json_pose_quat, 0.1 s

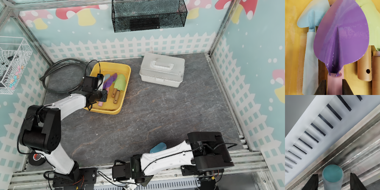R -10 -12 19, 1 -2 -100, 71 71 0, 45. L 428 184 48, 56 -15 -81, -25 -97 0, 19. Camera -82 -26 845, 52 -2 -85, -8 -100 -2
{"right": {"position": [-0.010, -0.012, 0.019], "rotation": [0.010, 0.383, 0.924, -0.005], "gripper": 0.045}, "left": {"position": [0.428, 0.184, 0.048], "rotation": [0.041, 0.944, -0.120, 0.304], "gripper": 0.019}}

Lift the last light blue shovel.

{"right": {"position": [-0.013, -0.011, 0.019], "rotation": [0.005, 0.387, 0.922, -0.005], "gripper": 0.033}, "left": {"position": [0.425, 0.181, 0.044], "rotation": [0.044, 0.945, -0.116, 0.304], "gripper": 0.000}}
